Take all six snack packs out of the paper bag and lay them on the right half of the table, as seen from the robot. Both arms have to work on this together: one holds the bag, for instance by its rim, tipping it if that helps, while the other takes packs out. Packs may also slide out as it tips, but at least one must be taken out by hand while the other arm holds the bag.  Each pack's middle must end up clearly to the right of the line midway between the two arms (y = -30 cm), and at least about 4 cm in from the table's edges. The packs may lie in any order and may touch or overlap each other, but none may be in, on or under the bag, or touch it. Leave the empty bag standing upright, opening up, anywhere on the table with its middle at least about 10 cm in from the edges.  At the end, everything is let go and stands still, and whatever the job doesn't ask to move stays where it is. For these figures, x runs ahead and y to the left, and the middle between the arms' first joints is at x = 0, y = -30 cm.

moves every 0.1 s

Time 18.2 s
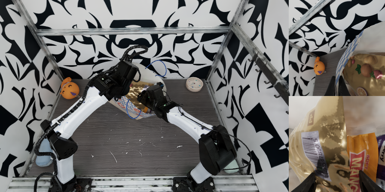C551 R500670385458557570573567489068 L467628391475542587585553499004

R497504507500501502460
R498504506500501501460
R498505506500501501460
R498504505500501501471 L502501500
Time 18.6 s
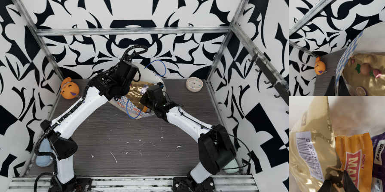C551 R500671385459558571573567488016 L467628391474541587585553500004

R497502505500500502481 L503502500
R498500503500500501488 L504502499
R498499503500500501489 L503502500
R499499502500500501489 L503502500
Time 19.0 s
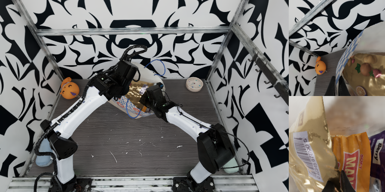C551 R499672386459557571573567488011 L466628391474541587585553501004

R499499502 L503502500
R500499502 L503502500
R500498501 L503502500
R500498501 L503502500
R499498501 L503502500
R499498501 L503502500
L503502500
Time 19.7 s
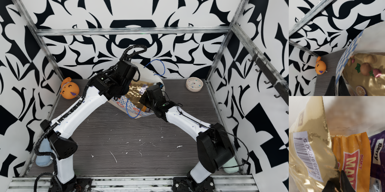C551 R499672386458557571573568488011 L466628391473541587585553501004

L503502500
L503502499
L503502500
L503502500
L503502500
L502502499
R508484495498501504490 L502502499
R516470490495501507490 L502502499
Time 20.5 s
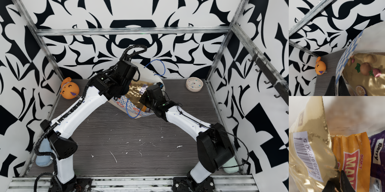C551 R500671386458558570572568487011 L466628391474541587585553500004

R522457485492500511490 L502502499
R527445479492500514490 L501502499
R532437474495502515490 L498503499
R536433470498504517490 L493502501500497502497
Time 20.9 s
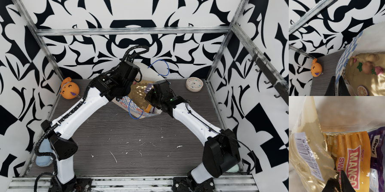C551 R508665382457564564570568478011 L471627390480542589587549496004

R537437469503505517490 L489503501499497504497
R537442469507505516490 L483503502499495506497
R536450471511506511490 L484503502499495506497
R523466478510503508490 L489503499499496506497
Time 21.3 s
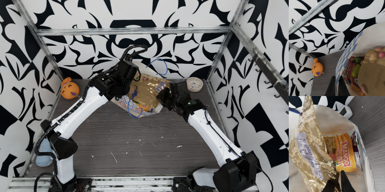C551 R520652374455559568560576474011 L468628391476541588586551499004

R521472478510502506490 L496503497499499504497
R524473477511502505490 L502502497
R531470473512504505490 L503503498
R524467479513503505490 L502502498
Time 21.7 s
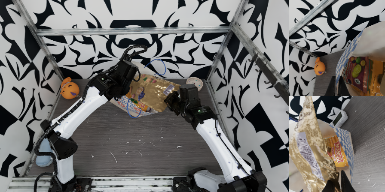C551 R529650367458557571556578471011 L467628391474541588585552501004

R523464479515502505490 L501502499
R523467478515501504490 L501502499
R529470474514502504490 L501502499
R522472479513501503490 L501502499
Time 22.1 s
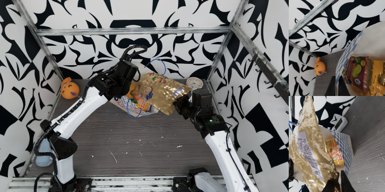C551 R538646360460552575552581472011 L467628391474540588585553501004

R523468480515502502490 L501502499
R525466481517503502490 L501502499
R532466477518504502490 L501502499
R524471482516503501490 L501502499
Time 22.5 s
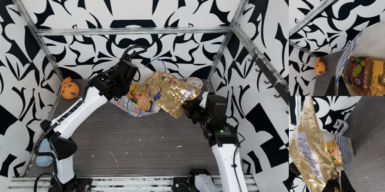C551 R547640354461544581548585476011 L467628391474540588585553501004

R527474487516504502490 L501502499
R530479491515503504490 L501502499
R534481492515504505490 L501502499
R533478495518502506490 L501502499
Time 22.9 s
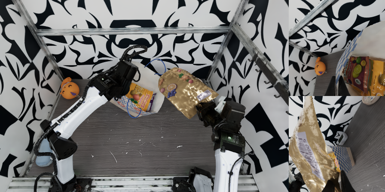C551 R562639352472538588538589473011 L467628391474540588585553501004

R525474497521498506490
R520473499523495506490 L501502499
R521477504521497505490
R522483507519499504490
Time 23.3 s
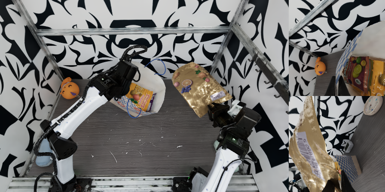C551 R574638353476525594525595482011 L467628391474540588585553501004

R515485507516499502490
R514495510511503500490
R511500511508506498490
R512504512506508497490
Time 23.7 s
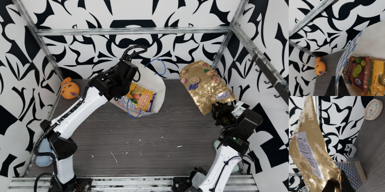C551 R581641357480520596518597484011 L467628391474540588585553501004

R511507512504509496490
R510505511503509495490
R509501509504508494490
R507497507505507494490
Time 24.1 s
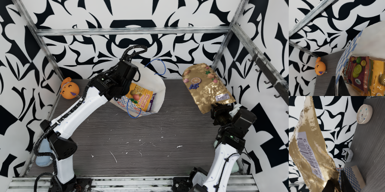C551 R584648360487525596514596477011 L467628391474540588585553501004

R506495505505506494490
R504493504506505493490
R503492504506504493490
R503492505506503493490
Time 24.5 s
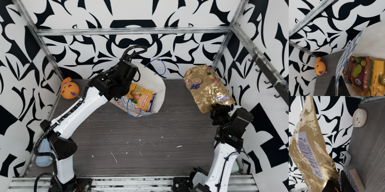C551 R585651362493528596512596473011 L467628391474540588585553501004

R503491505506503493490
R502489504507502493490
R501486502508501493490
R500483501509500493490
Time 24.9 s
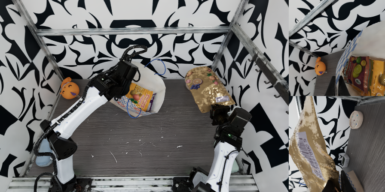C551 R586653362495530595511595470011 L467628391474540588585553501004

R499482501509500493490
R498482501509499493490
R498482501509499493490
R497482501509499493490
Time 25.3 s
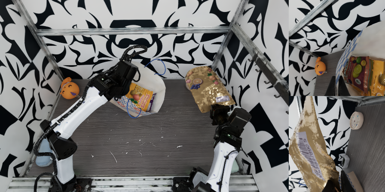C551 R586653363496529596512595472011 L467628391474540588585553501004

R498482500508499494490
R499484500507499495490
R500490500504500497490
R500496501
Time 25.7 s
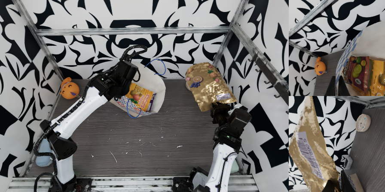C551 R586649363497522597517596479011 L467628391474541588585553501004

hold
R500502500
R500502500
R500502500
R500502500
R500502500
R500502500
R500502500
R500502500
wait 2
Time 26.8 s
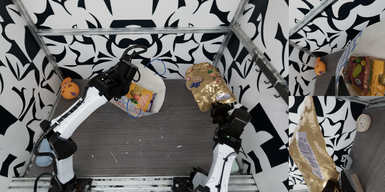C551 R586649363496523597517596478011 L467628391474541588585553500004

hold
hold
hold
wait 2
R505514505495504501490
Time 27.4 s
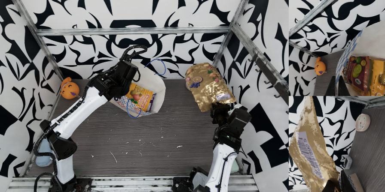C551 R586649363497523597516596478011 L467628391474541588585553500004

R509528509490507502490
R509529509489507503490
R513535508486510503490 L509489505502504504497
R515537508486512503490 L518478510503508509497
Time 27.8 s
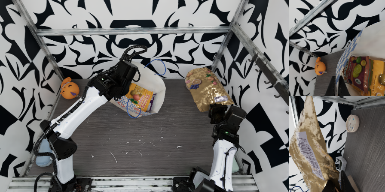C551 R588659366501535594512593465011 L468627391476541588584554498004

R513529507488510502490 L520475511504509509497
R514532508487511503490 L525467515508510510497
R515533508487512504490 L525459519513509509497
R513524508490510503490 L518458519514506507497
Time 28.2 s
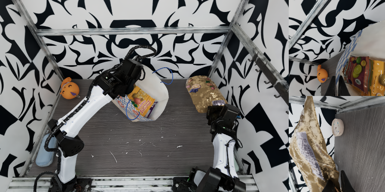C551 R590672368507551586506586449011 L477626392485543589574565481004

R513525508491510503490 L521453520517506506497
R513525508493510502490 L524448520520506506497
R511516509496508501490 L519448518520504503497
R510520509498507500490 L521450517521504501497
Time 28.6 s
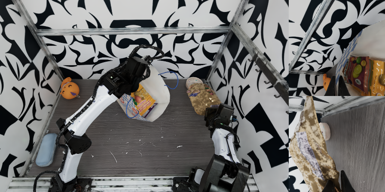C551 R592683369511562578499578438011 L485623394492538592562574475004

R510523508500506500490 L521453515521504500497
R509529508501506500490 L522453515521505501497
R506539505500505500490 L524456514522505501497
R504543503501503500490 L526459514522505501497
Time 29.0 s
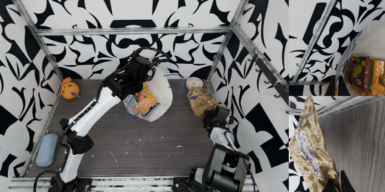C551 R594695371513565575496576435011 L494620395501532595553580472004

R503539503503503499490 L526461513522505501497
R504533504506502498490 L530464510524507501497
R505527506507502498490 L535466508525509502497
R505521508508502498490 L537468504527510502497
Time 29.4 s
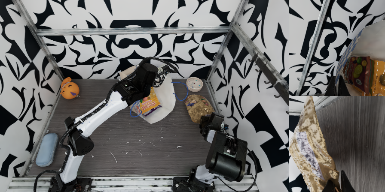C551 R593710370513567573495574433011 L507626396511527596539587471004

R505518508508501498490 L535456498529511501497
R504508507508501498490 L522455500525508497497
R504501505506501498490 L521458499524508497497
R502498501504501498490 L523462498525509497497
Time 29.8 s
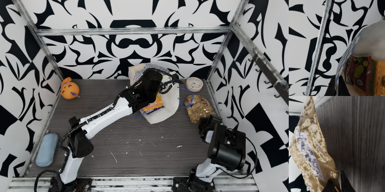C551 R594713372514564576496577436011 L518629394523517596529593477004

R502498499503502499490 L517462498523507496497
R501499498 L521465494523508497497
R501501497 L525469492524510498497
R500501498 L520468494522509497497
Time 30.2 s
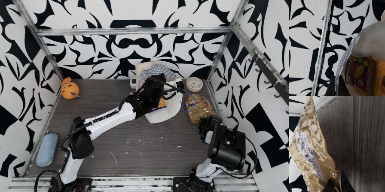C551 R594713371515563576496578437011 L526631391532509594520597484004

R501500499501501500522 L522470492523510497497
R501499500501500500522 L522471492522509497497
R500501499500500500517 L522472491523509497497
R498508494496500502500 L516470494520506495497
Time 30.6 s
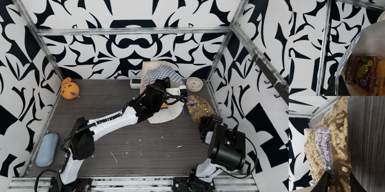C551 R595710373517558580497581442032 L533634388542504591513598489004

R497511493495500502500 L514470495520506494497
R497511492495500502500 L511470497519505493497
R497511493495500502500 L510470497519505493497
R497510493495500502500 L509470497519504493497
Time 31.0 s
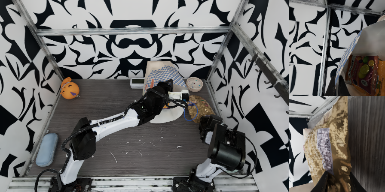C551 R595711373517559579497580440032 L536636386548502588511599493004

R498508494496500502500 L509470497518503493497
R499506496 L508469498518503493497
R499503498 L507469498518503493497
L507470498518503493497
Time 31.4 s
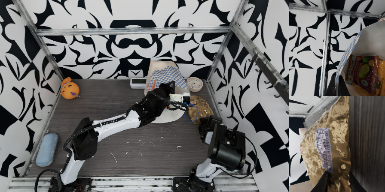C551 R594713372516562577496579438032 L539637384551500586508600495004

L505469498517502492497
L503467500516501492497
L501466501515501491497
L500466501515500491497
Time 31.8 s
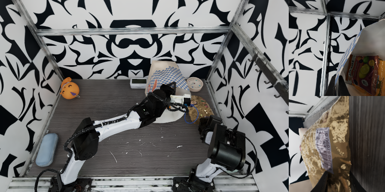C551 R594713372516562577496578438032 L540638384552499585507600497004

L500466501515500491497
L499466502515500491497
L498465501514500491497
L496463501513499490497
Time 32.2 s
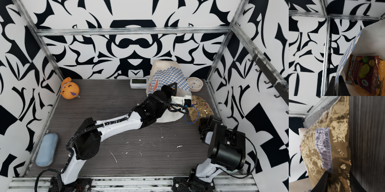C551 R594713372516562577496578438032 L542639384554497584506600499004

L493462501512498489497
L492461501511498489497
L492461500510498489497
L492461499509499488497
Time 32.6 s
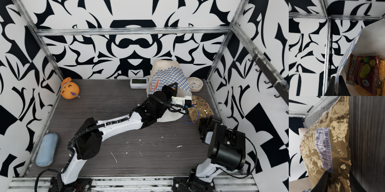C551 R594713372516562577495578438032 L542639384555495584505600502004

L493462498508499488497
L493466498507499489497
L494470498506499491497
L495474498505499492497
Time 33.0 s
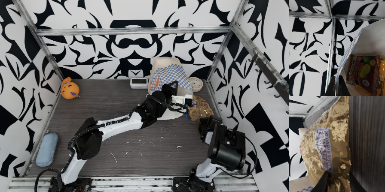C551 R594713372516562577495578438032 L542636384554490584509599506004

L495477498504499493497
L495478498504500493497
L496479498503500493497
L497479497503501493497
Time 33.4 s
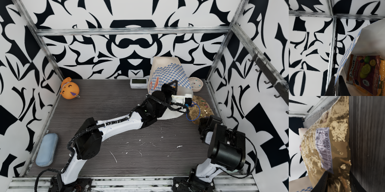C551 R594713372516562577495578438032 L542635384553489584510599506004

L497480498503501494497
L497483497503501494497
L497486497503501495497
L497487498503501495497
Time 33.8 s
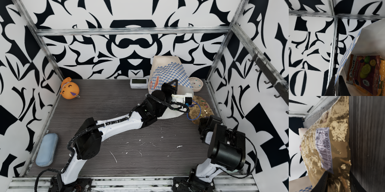C551 R594713372516562577495578438032 L542634384553489584511599507004

L498487498502501495497
L497487498502501495497
L498487498502501495497
L497487498503501495497
L497487498503501495497
L497488498503500496497
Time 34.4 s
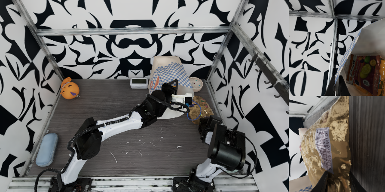C551 R594713372516562577495578438032 L542634384554489584511599507004

L497488498503500496497
L496488499503500496497
L497489499502499496497
L497490499502499496497
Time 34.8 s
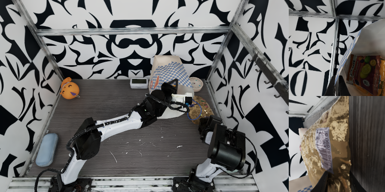C551 R594713372516562577495578438032 L542632383554488583512599507004

L498493500502500496497
L498494500502499497497
L499494500502499497497
L499494500502500496497
L498494500502500497497
L499494500502500497497
L499494500502500497497
R498491488 L498497493505500496497
R496481477500500499500 L497499486508500496497
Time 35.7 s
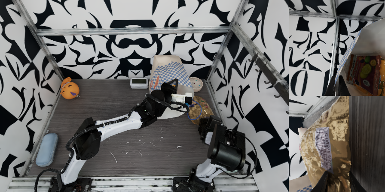C551 R593713370515562577495578438032 L541633383554487583512599508004

R494473468 L496501481511501497497
R499462474501499495500 L496497479513500497497
R502461480500498493500 L497491476515501496497
R502464484498497492500 L498483472516502494496
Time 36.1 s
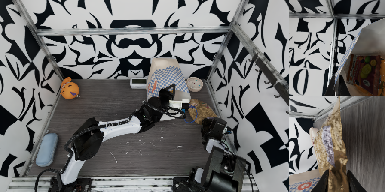C551 R593700363518558580499581442032 L539640381554484583509599513004

R501477489497497494500 L499477475514502493496
R503470493498497493500 L499476475515502493496
R505463494499498492500 L498478475515502494496
R507451493501498489500 L497483474516502496496
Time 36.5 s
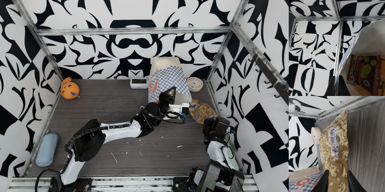C551 R594692360520557580505581441032 L539639376554475580513597522004

R506457496503498491500 L498487478513502497496
R505466492500498492500 L500489479513502498496
R503474488496498493500 L502489479513503498496
R504465487496498492500 L503491477513503498496
